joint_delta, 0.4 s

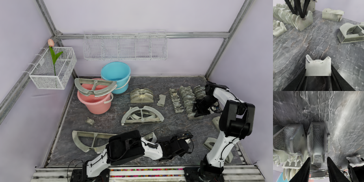R joints -13 112 84 -67 -16 73, 344 -336 61, -2 29 -96, -100 -5 0, 39. L joints -80 127 72 22 -22 -13, 171 -231 27, 51 -68 -53, -80 -60 0, 49. Camera -122 62 864, 64 -1 -77, -1 -100 0

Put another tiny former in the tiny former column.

R495461536380415375510 L542349414470640510457
